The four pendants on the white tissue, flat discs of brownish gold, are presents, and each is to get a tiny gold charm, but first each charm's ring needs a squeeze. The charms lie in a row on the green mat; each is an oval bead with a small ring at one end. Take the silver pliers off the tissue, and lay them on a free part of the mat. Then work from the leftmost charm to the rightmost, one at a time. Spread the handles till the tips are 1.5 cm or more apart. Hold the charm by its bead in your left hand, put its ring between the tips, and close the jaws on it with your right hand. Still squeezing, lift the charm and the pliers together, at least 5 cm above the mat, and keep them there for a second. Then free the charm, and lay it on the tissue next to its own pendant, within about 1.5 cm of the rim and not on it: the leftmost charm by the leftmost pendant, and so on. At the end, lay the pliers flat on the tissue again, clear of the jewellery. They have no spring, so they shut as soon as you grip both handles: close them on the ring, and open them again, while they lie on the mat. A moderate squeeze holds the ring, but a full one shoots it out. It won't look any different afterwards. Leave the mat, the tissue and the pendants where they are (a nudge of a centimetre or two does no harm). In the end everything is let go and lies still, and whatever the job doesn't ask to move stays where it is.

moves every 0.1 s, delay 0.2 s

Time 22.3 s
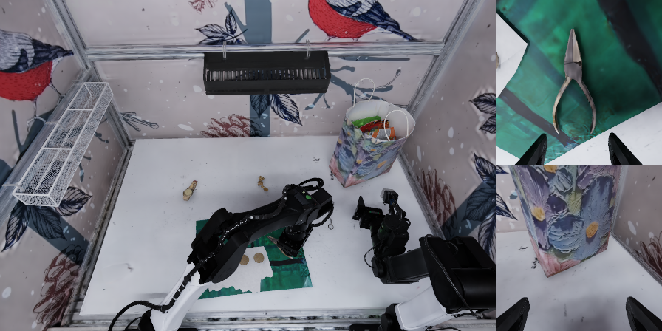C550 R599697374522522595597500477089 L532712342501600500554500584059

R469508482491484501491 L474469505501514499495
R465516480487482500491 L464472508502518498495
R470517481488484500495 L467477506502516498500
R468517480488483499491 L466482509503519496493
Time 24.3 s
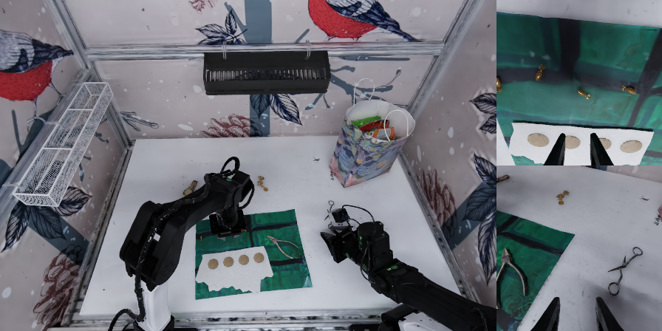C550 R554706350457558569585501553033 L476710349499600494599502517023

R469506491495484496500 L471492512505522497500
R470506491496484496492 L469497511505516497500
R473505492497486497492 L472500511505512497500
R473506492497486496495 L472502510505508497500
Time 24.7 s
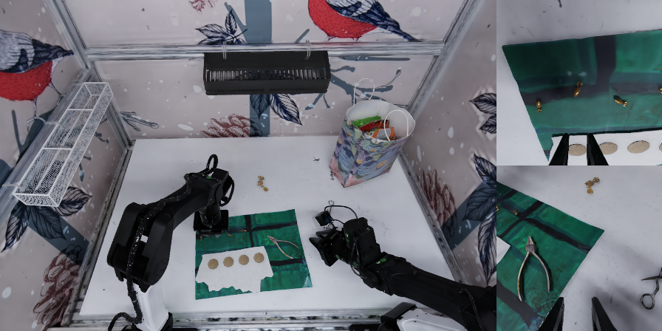C550 R546708347450563560577501563024 L466711351500600494600500503018

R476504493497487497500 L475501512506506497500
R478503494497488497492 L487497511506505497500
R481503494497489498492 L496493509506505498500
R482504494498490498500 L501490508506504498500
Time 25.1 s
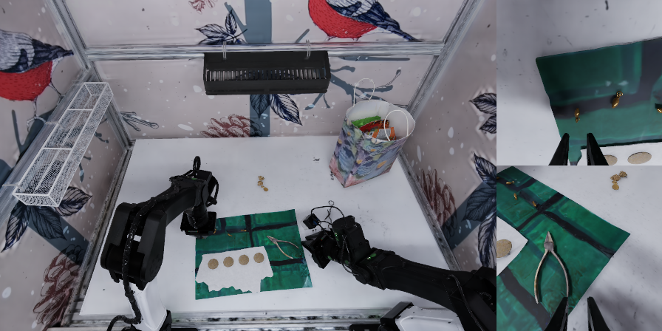C550 R539710346446567552569500572016 L457714352500600493600500499018

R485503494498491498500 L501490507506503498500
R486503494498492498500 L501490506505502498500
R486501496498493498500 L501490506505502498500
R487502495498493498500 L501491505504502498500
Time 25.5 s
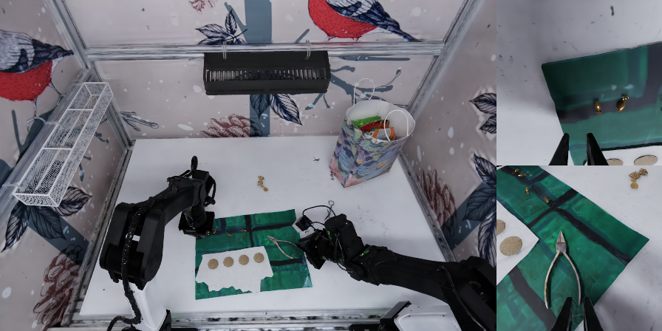C550 R535712344444569546564500577012 L457714353501600495600499497018

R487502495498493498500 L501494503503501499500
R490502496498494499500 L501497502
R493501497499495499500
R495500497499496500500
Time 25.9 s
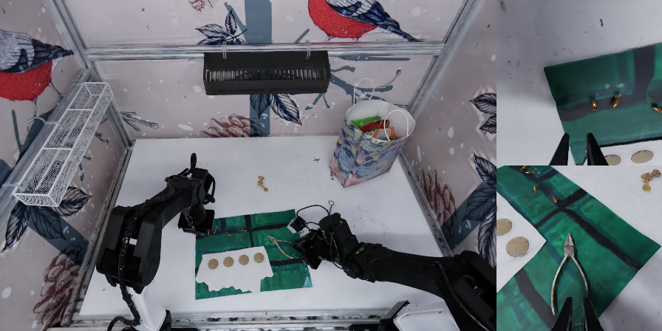C550 R532713344444570543561500580012 L457712354502600499600498495018

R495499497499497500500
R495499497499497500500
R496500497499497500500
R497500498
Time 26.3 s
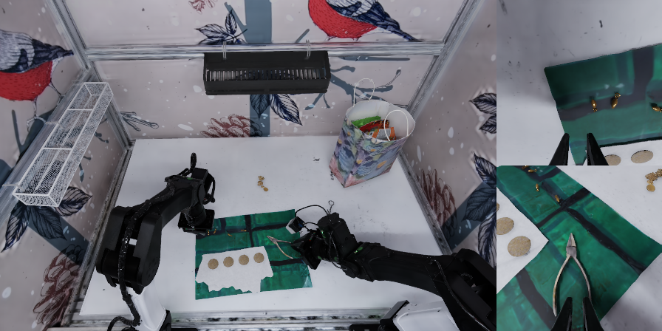C550 R532713343443571543560500580012 L457712354502600499600498495018

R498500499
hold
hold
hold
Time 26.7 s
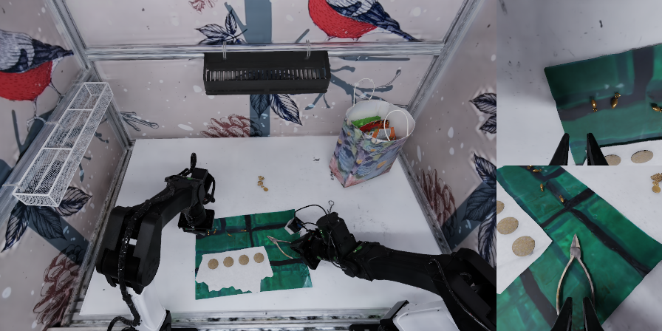C550 R531712343442571541558500581012 L457712354502600499600498495018

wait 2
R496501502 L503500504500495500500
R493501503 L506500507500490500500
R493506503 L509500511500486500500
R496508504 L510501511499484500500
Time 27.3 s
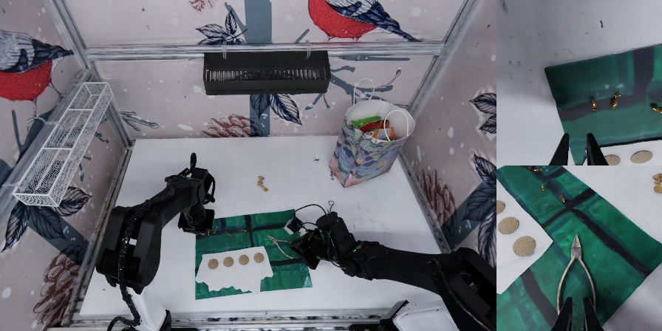C550 R530713343442572539557501582012 L458712354502600500600498498018

R499507504501503501500 L508504506498487500500
R500507504502503501500 L506505503497488501500
R501507503502503501500 L506505503497488501500
R503510502501503501500 L507505505497488501500
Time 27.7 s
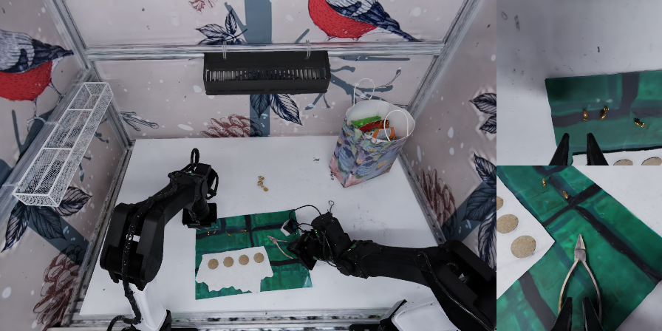C550 R529715343442572539556501583012 L460711358503600502599497511018

R504510500501503500500 L505505503497491500500
R504510500500503500500 L502505499497494500500
R504509500501503500500 L501505497497496501500
R504509500500503500500 L501505497497497501500
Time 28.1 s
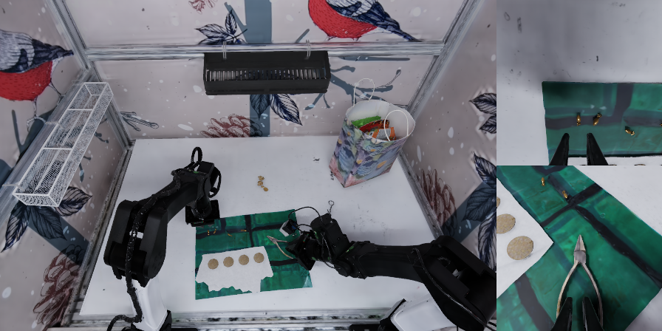C550 R528717344442571539556501583012 L462711360503600502598497519018

R505509499500503500500 L501505497497498501500
R505506500500503500500 L501505497497499501500
R505505499500503500500 L501504498
R505505499500503500500 L501502499
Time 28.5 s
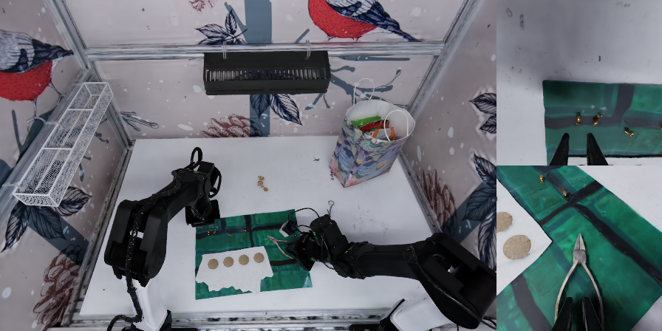C550 R528719344442571539556500583012 L462712359502600500598498521018

R505505499500503500500
R505505499500503500500
R505504499
R503502501
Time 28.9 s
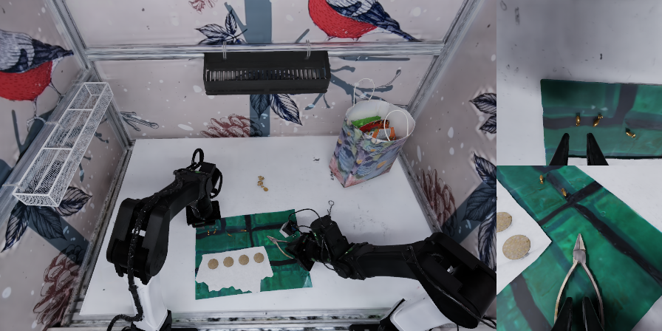C550 R529719343442571540557500582012 L462712359502600499598498522018

hold
hold
hold
hold
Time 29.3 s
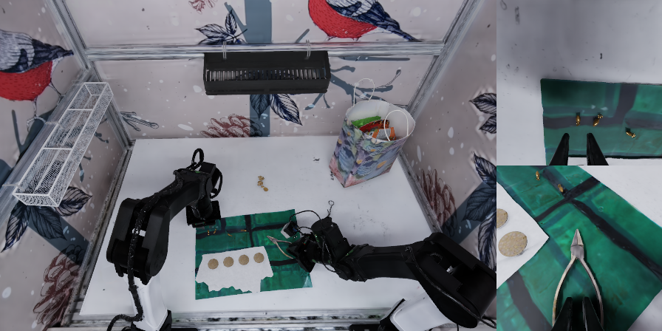C550 R529719344442570541558500581012 L462712359502600499598498522018

hold
R500501499499500499526 L500506500
R500501499499500500526 L500511499500501500500
R500501499499500500514 L500513499
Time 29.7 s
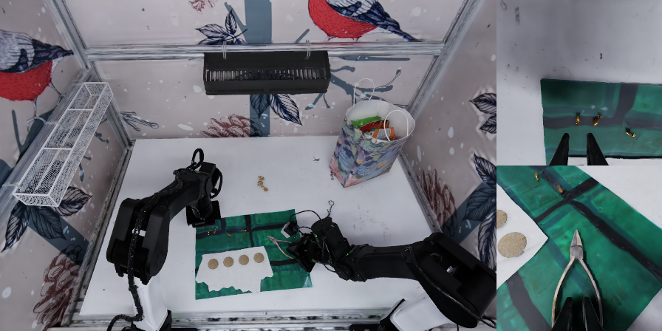C550 R529719344442570542559500581030 L462712359502600499598498522018

R500501499499500500526 L500515499
R500500499500499500525 L500516497
R500500499500500500514 L499515497
L499514497
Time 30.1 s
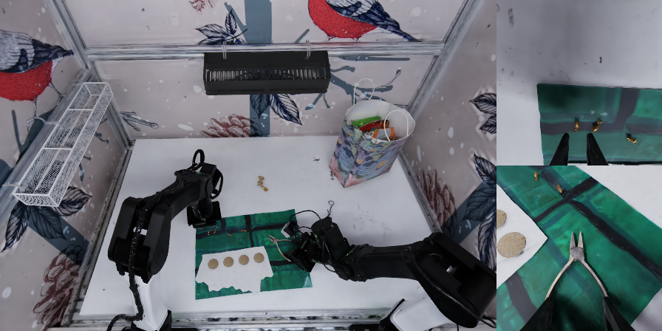C550 R529720344442570542559500581061 L463714359502600500598498521018

L499513498
L499512498
L499511497
L499510496
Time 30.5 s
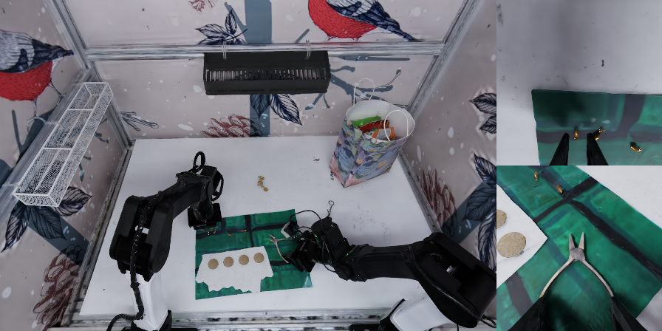C550 R529720344442570542559500581062 L463717360502600500598498521018

L499509496
L498508496
L499508496
L498507495
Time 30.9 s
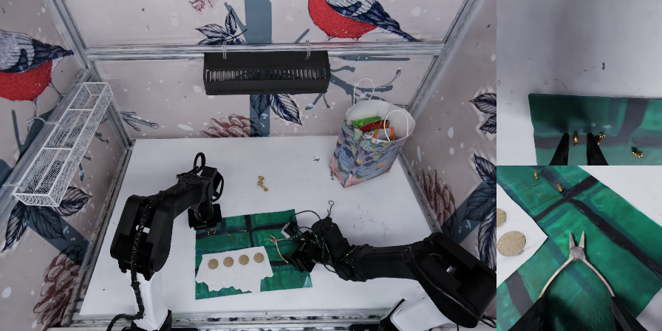C550 R529720344443571541559500581062 L463718360502600500598498521018

L498507495
L498507495
L499505496
L499503499
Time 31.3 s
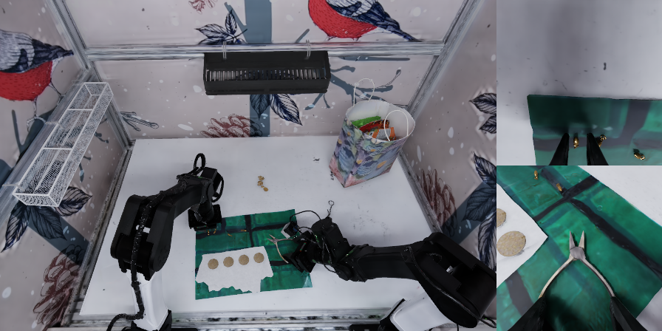C550 R529720344443571541559500581062 L463719359502600499598498521018

L500502499
L500502499
R500500500500499500505 L500502499
R500499500500499500505 L500502499
L500502499
L500502499
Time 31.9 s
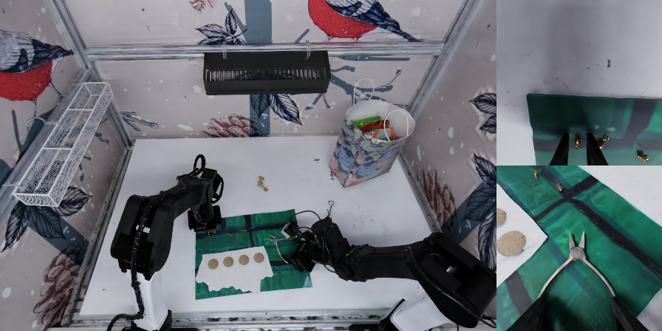C550 R529720344443571541559500581066 L463719359502600499598498521018

L500502499
L500502499
L500502499
L500502500
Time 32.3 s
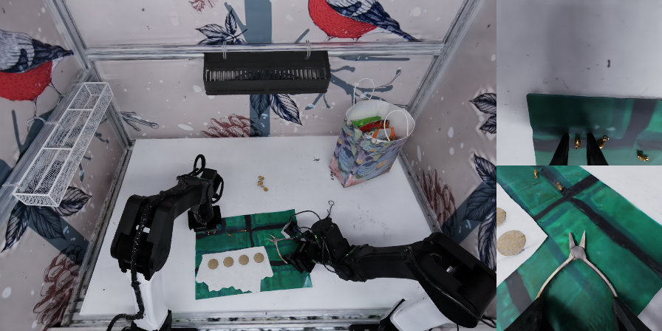C550 R529720343443571541559501581066 L463719359502600499598498521018

R498498501 L500502499
R498498501 L500502499
R499498501 L500502499
R499498501 L500502499
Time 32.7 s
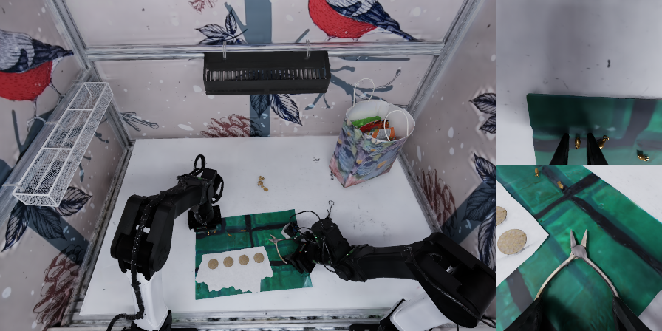C550 R529720343443571540558501581066 L463719359502600499598498521018

R499498502 L500502499
R499498502 L500502499
R499498502 L500502499
R499498502 L500502499
R499498502 L500502499
R499499502 L499502499
L500502499
L500502499
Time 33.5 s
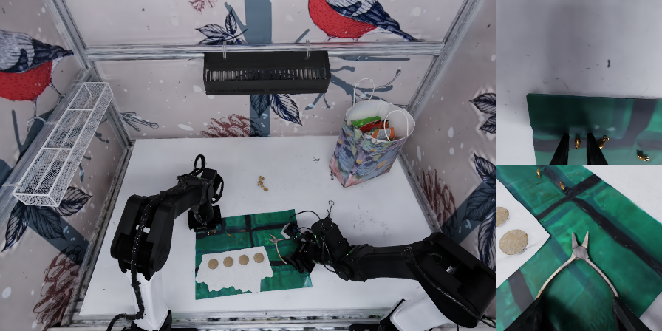C550 R529720343442571540558501582066 L463719359502600499598498521018

L500502499
L500502499
L500502500500501500492
L500502500500501500492
R500494500500501500492 L500502500500501500491
R500488500500501500492 L500502500500501500495
R501482500500501500495 L500500499
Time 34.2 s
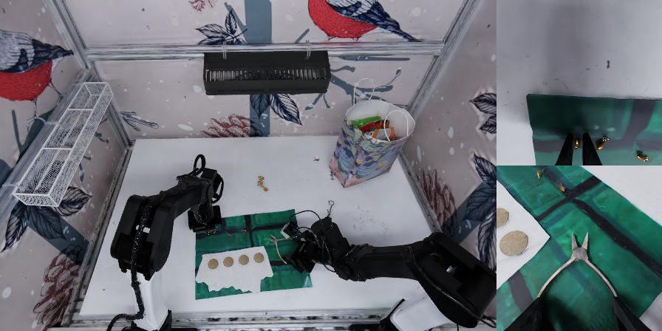C550 R529720343442571540558501582064 L463719359502600500598498521007

R501480500 L500498499
R503486498 L503489499499496500500
R504493496497501498500 L506481499499490500500
R505500495497501497500 L510473499499485500500
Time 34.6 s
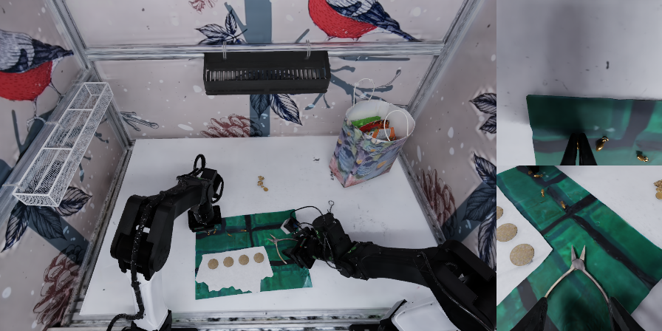C550 R528712345440568543558499582059 L463719359502600500598498521004

R504502496497501497500 L513466501501482499500
R502503497498502498517 L524469501501479499500
R501503499499503499517 L534474499500477499500
R501503500499504499509 L532478500500481499500
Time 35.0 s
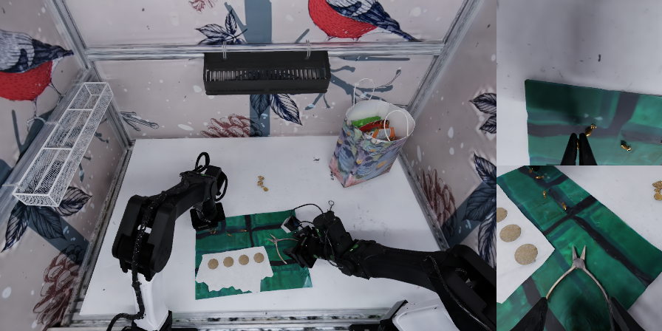C550 R529712344442570541558500582071 L468714359501600499594499535004

R500503500499505499517 L534486500499481499500
R500504500499505499517 L534494498497480499500
R500504500499505499510 L536497498496479499500
R501508501499505500500 L541496498497479499500
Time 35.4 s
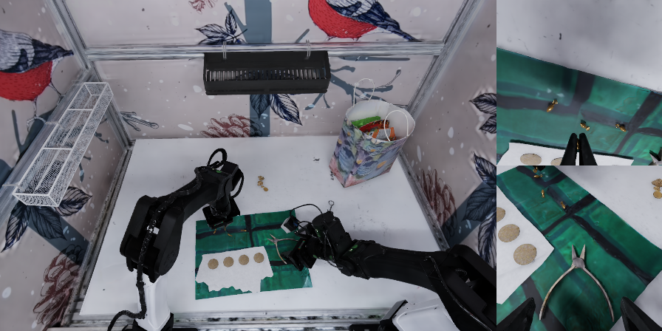C550 R528712344443571542559500580092 L481711359502600499588498548004

R501512501500504500500 L543494499498479499500
R501515500499503499500 L541494500498479499500
R503518498499503499500 L539495499497479499500
R504518496498502498500 L534497498497480499500
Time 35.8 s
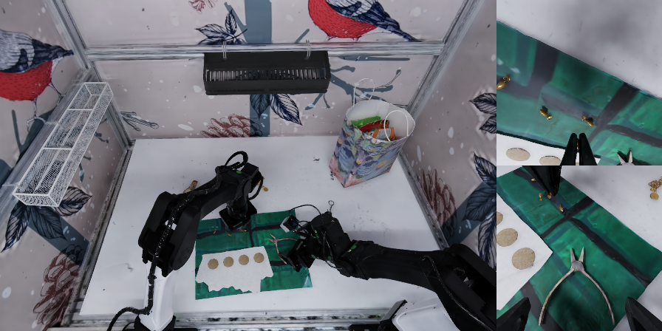C550 R528712345443569544561500579092 L494712359504600498580498559004

R504517496 L529497498497481499500
R503516497 L524496497497484499500
R504514496 L516494498498487500500
R504515496 L511497498498489500500
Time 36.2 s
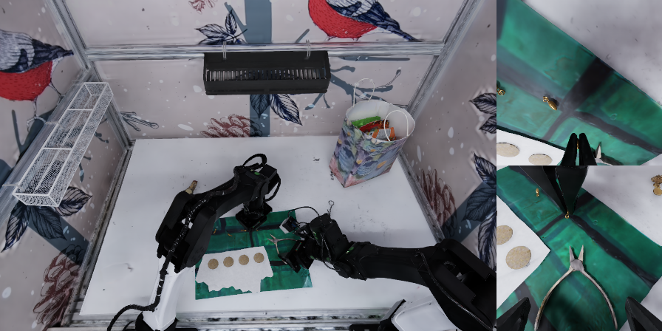C550 R527715345443570544561500579092 L505714359506600497571498571004

R505516495 L508500497499490500500
R505516495 L507502497499491500500
R505515495498502498500 L506500498499493500500
R504513495 L504501499499493500500
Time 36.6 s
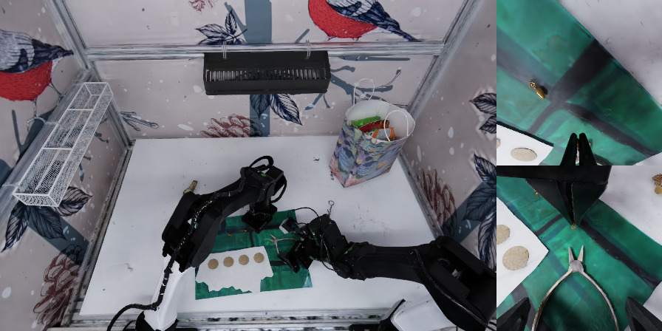C550 R527716345443570544561500579092 L508715358506600496564499576004

R504512496 L503503499499494500500
R505513495498502498500 L504504499500494500500
R505513495498502498500 L504505497500494500500
R505513494498502498500 L503505496499495500500
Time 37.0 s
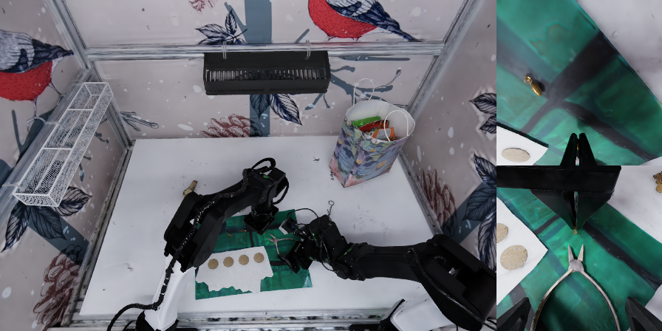C550 R527717345443569544561500579092 L509716358507600497562499579004

R505512494498502498500 L501503497499496500500
R505512494498502498500 L500500499499496500500
R505510496498502498500 L499499500499497501500
R503506498 L499499499
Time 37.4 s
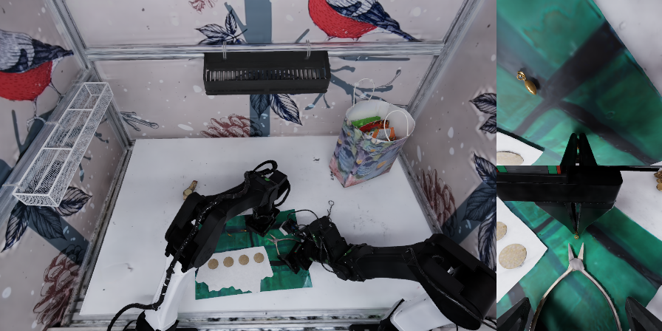C550 R528718344444570544561500579092 L510718357507600497560498580004

hold
L499498499
L500497500
L500497500
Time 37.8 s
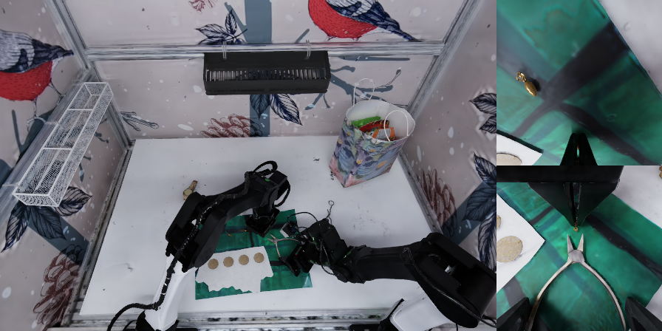C550 R529720344445571545563500578092 L510718357506600496558499581004

L500497500
L500498500
L500498500
hold
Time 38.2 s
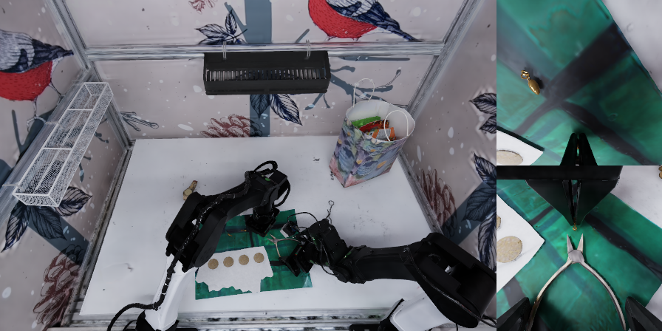C550 R529720344445571545563500578092 L510718357506600496558500582004

L501498501
hold
hold
hold
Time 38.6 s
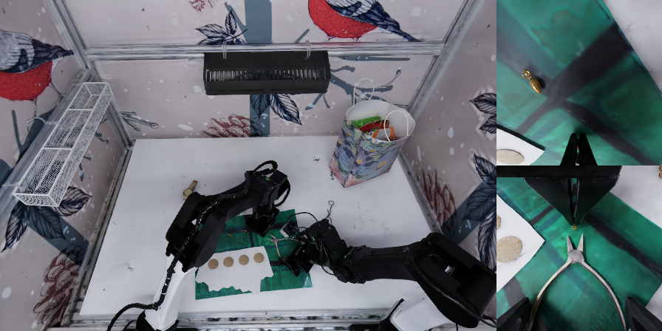C550 R529720344445571545563500578092 L510717357506600496558500582004

hold
L501501499499500497500
L502501497497499495500
L503502497497499495500
L503503497498500496500
L501503498
L500504498
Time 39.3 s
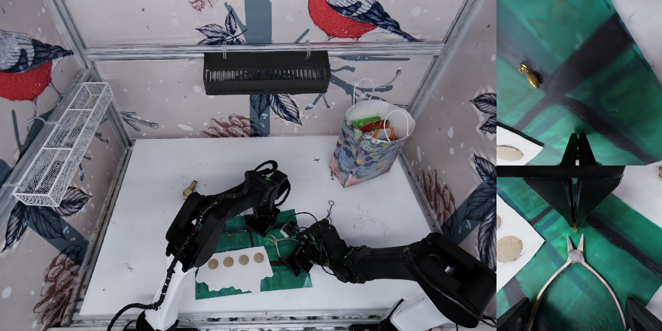C550 R529720344445571545563500578092 L511717356509599494558500582004

L499504498
L498504499
R500500500500499500493 L498503499
R500500500500499500493 L498503499
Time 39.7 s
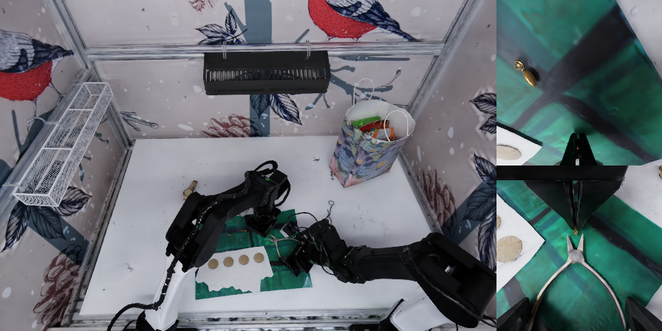C550 R529720344445571545563500578092 L512718356509599494558500582004

R500500500500500500495 L499502499
hold
hold
hold
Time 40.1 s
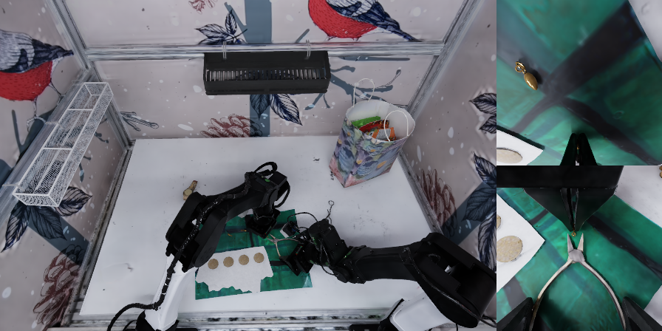C550 R529720344445571544563500578085 L511718355509599493558500582004

R500500500500500500493
R500500500500500500493
R500500500500500500489 L500501501
R500500501500500500492
